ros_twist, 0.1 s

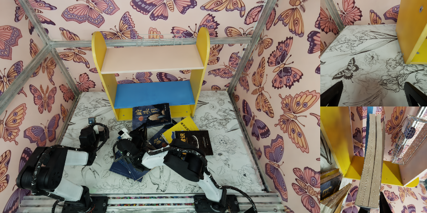R 327 31 168, 94 -34 -2, 8 15 98, 13. L 379 314 83, 92 14 -38, 12 -99 -9, 94. Camera -130 -55 882, 64 0 -77, -1 -100 -1

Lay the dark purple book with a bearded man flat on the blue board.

right_twist: {linear: {x: 0.009, y: 0.019, z: -0.005}, angular: {x: 0.12, y: -0.06, z: 0.01}}
right_gripper: {position: 0.000}
left_twist: {linear: {x: 0.000, y: 0.000, z: 0.000}, angular: {x: 0.00, y: 0.00, z: 0.00}}
left_gripper: {position: 0.094}
